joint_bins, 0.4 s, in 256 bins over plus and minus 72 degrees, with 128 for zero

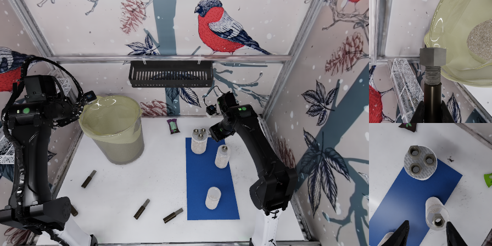R joints 15 114 121 -74 -2 -17, 440 -182 232, 37 15 -92, 52 -85 7, 49. L joints 11 100 129 -69 -1 71, 428 387 405, 75 18 -64, -53 -43 -73, 20. Camera -83 -33 894, 67 0 -75, 0 -100 0

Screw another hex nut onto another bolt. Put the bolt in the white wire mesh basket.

124 142 149 114 129 116 134 137 151 154 124 97 106 0
